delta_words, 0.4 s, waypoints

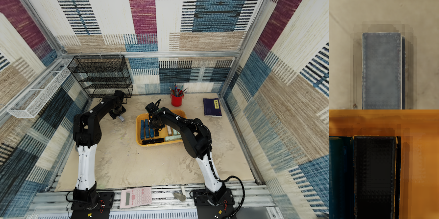R -71 757 463, -17 94 29, 98 13 14, 25. L -367 764 571, -30 91 27, 69 1 72, 60. Camera 794, -1 78 63, 100 1 0

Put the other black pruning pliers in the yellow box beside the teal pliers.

R right 1 away 1 tipaway 0 open 15 L near 1 tipaway 0 close 43
